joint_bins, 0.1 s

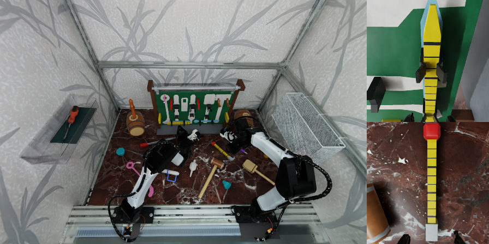R joints 10 92 66 -49 -8 -28, 327 -222 96, 22 18 -96, 63 -77 0, 39. L joints -40 134 62 76 -56 93, 471 79 101, 97 26 1, 1 -1 -100, 27. Camera -116 67 883, 64 -1 -77, -1 -100 1

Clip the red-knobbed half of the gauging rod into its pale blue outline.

128 128 126 129 128 128 109 128 128 128 128 128 128 73
